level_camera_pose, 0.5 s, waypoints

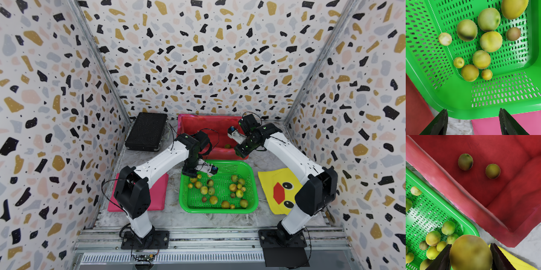R 200 690 476, -14 94 31, 74 -11 67, 42. L -30 736 385, 6 100 6, -28 7 -96, 60. Camera 891, 1 77 64, 100 -2 0
R550672369486594531574489567042 L493684346506600506472507404060

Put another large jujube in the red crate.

R552665374483590540579488561037 L496693343498600499463499407061
